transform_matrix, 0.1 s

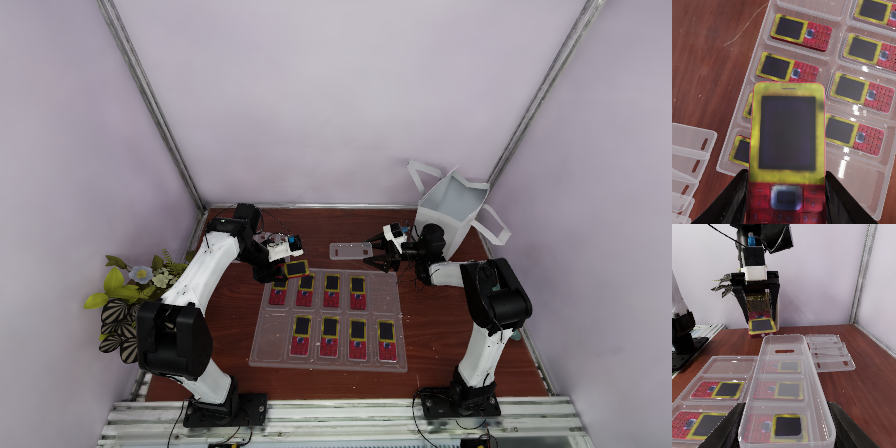R 361 -75 202, 2 100 -2, 100 -2 -4, 55. L 311 171 188, 10 -51 -86, -98 -20 0, 52. Camera -127 56 903, 65 -5 -76, -4 -100 3
right matrix: 0.041 0.999 0.024 0.361 0.014 -0.025 1.000 -0.075 0.999 -0.041 -0.015 0.202; gripper: 0.055
left matrix: 0.175 -0.979 0.104 0.311 -0.837 -0.203 -0.507 0.171 0.518 0.002 -0.855 0.188; gripper: 0.052

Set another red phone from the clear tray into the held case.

right matrix: 0.024 1.000 -0.011 0.355 0.016 0.010 1.000 -0.055 1.000 -0.024 -0.016 0.171; gripper: 0.014
left matrix: 0.138 -0.984 0.111 0.310 -0.808 -0.177 -0.562 0.164 0.572 -0.012 -0.820 0.195; gripper: 0.011
